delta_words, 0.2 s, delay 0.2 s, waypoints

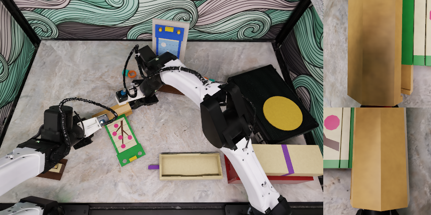R -97 671 370, -55 82 -17, -49 -15 86, 24. L -252 669 283, 12 76 64, 42 54 -73, 24. Camera 708, 1 88 47, 100 -1 0

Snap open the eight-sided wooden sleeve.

R left 1 down 2 near 1 tipaway 1 ccw 1 close 24 L right 2 up 10 near 7 tipnear 28 tipright 17 close 24
